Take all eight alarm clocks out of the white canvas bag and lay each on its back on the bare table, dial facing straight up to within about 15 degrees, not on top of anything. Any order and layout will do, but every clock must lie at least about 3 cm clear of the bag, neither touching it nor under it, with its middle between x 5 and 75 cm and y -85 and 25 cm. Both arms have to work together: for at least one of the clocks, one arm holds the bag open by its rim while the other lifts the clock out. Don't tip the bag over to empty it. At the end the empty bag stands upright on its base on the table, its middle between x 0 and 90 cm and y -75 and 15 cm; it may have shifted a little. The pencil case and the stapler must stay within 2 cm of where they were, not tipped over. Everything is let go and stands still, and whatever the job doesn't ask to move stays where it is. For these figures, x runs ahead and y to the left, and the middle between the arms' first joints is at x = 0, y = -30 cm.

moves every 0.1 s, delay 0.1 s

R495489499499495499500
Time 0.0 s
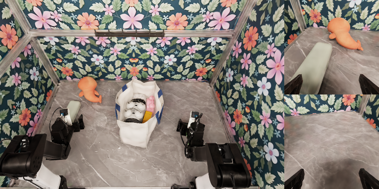C550 R566710371510543590599502488092 L400705375489527596599500511093

R490478498498491498500
R481459497497484497500
R474447497496478495500
R467443493491473493494
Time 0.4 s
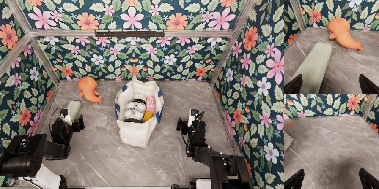C550 R563700370503541591600501496092 L400705375489527596599500511093

R463448487486469492494
R457451483482465491487
R453451480480462490490
R446452478480459489483
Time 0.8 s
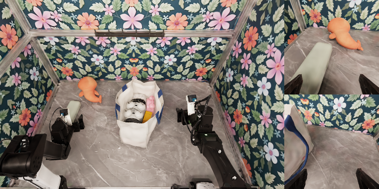C550 R554675371481543588597493524080 L400705375489527596599500511093

R442454478480457488487
R430469480479454487480
R423480481480453486487
R417501485481454486479
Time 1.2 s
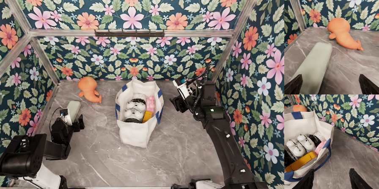C550 R536653372455556570578486561056 L400705375489527596599500511093

R416514488483455486485
R419527493485459486483
R421531497487461486491
R435528497490467489495
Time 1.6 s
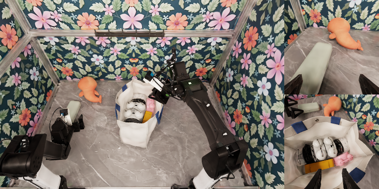C550 R507655374440571537541488590032 L400705375489527596599500511093

R449522495492473491500
R474514489494483494500
R491505487495490497500
R500502485496494499500
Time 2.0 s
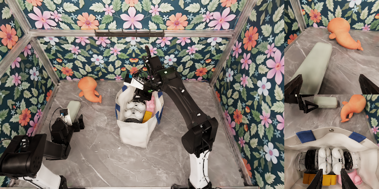C550 R491662376440578518517490598030 L400705375489527596599500511093

R500499489497496500500
R499499492497497501500
R499498492497498501500
R499498494498498501500
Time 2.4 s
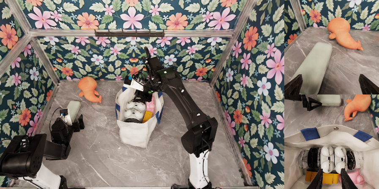C550 R491662374441579515514491599030 L400705375489527596599500511093

R499498496
R499499498
hold
hold
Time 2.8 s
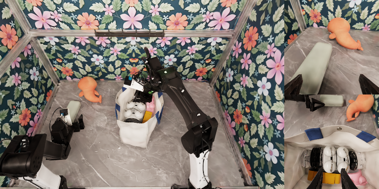C550 R491662373440579513513493599030 L400705375489527596599500511093

hold
R497511502
R494523503499499499500
R492535504
R491538504
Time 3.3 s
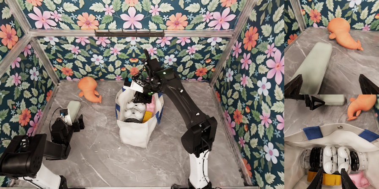C550 R491666373441580512512495599030 L400705375489527596599500511093

R491540506
R491536507503500501500
R491529508505500502500
R491526509506500503500
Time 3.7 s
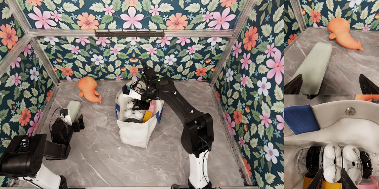C550 R489681373443582507511499599030 L400705375489527596599500511093

R492526508505500502500
R493525507505500502500
R494515506504501502500
R496509504503501501500
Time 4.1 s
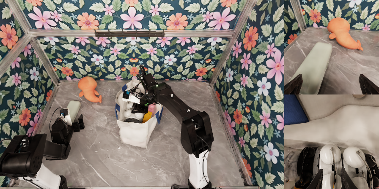C550 R488689375442581509510497599030 L400705375489527596599500511093

R497503503
R498503502
R499504500
R499504500
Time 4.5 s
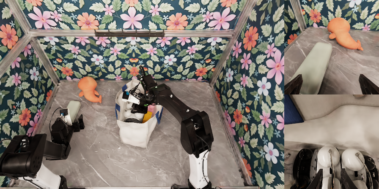C550 R487690376440580511510494599030 L400705375489527596599500511093

R500504499
R501503500
R501502501
R501500501
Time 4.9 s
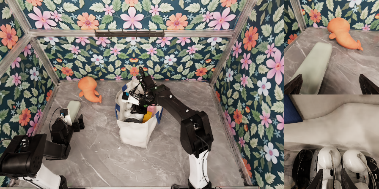C550 R486691375440580510510495599030 L400705375489527596599500511093

hold
hold
hold
hold
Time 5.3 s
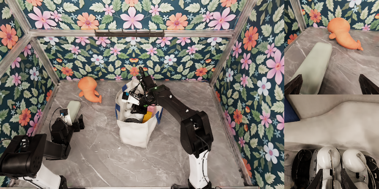C550 R486691375441580511511495599030 L400705375489527596599500511093

hold
R500499499500500500470
R500498499500500500470
R500498499500500500488
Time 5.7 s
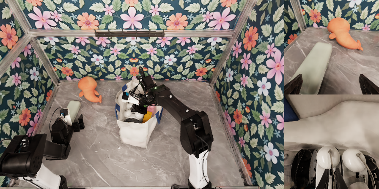C550 R486691376441580511511494599007 L400705375489527596599500511093

R500499499
R500491500
R500482501
R503470502499501502497
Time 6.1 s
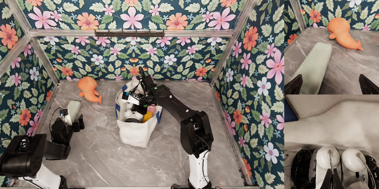C550 R487691376442580511512494599003 L400705375489527596599500511093

R505460503498503504497
R511455504497506506497
R515451504496508509497
R522444506494511512497
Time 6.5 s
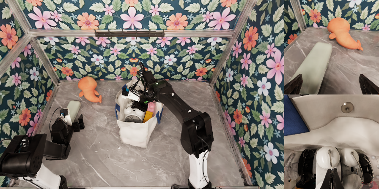C550 R488683376442580512514496599003 L400705375489527596599500511093

R527435506494513513497
R529426507495514516497
R531422508496515517497
R531422512497517519497
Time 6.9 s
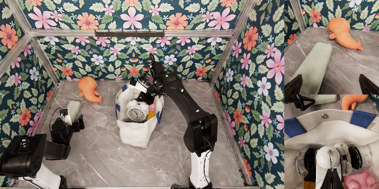C550 R497668380436576515530506595003 L400705375489527596599500511093

R528422514497518521497
R524424516496518524497
R521424518496519527497
R516431519496517528497
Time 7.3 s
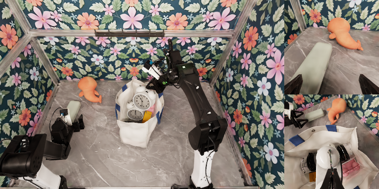C550 R507652386431567526546513588003 L400705375489527596599500511093

R513441521496516527497
R505455515499510521497
R499465510502504516497
R495472505504500511497
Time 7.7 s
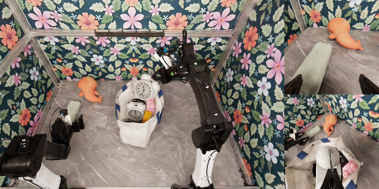C550 R513642391426557535559529576003 L400705375489527596599500511093

R495474503505498509497
R495476503506498508497
R496476503507497507497
R496480503507497506497
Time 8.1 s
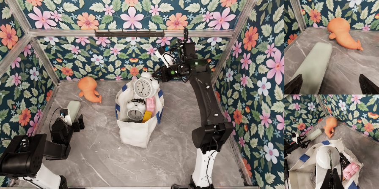C550 R513639392424555536559532575003 L400705375489527596599500511093

R496484502505498504497
R498492502503499503497
R500498502
R501502502
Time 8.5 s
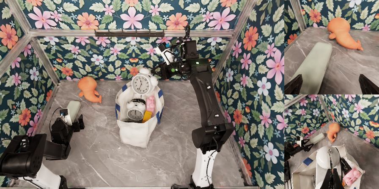C550 R511634392421548537555531578003 L400705375489527596599500511093

R502504501
R502505500
R501505500
R501505500
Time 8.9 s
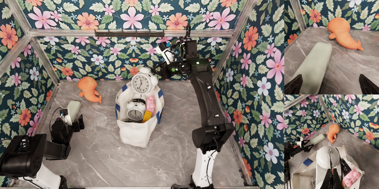C550 R511634392420548537555531578003 L400705375489527596599500511093

R501503500
hold
hold
R507492509499505504497
R513483518497511510497
